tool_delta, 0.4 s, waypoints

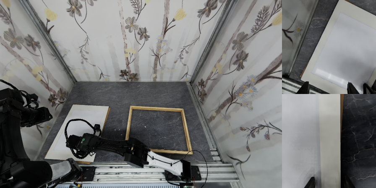R -292 785 225, -12 92 36, 99 15 -6, 36. L -511 555 283, -14 93 35, 92 0 38, 50. Camera 803, 0 77 64, 100 -1 0

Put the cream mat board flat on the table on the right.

R500500500500500500482 L500500500500500500501
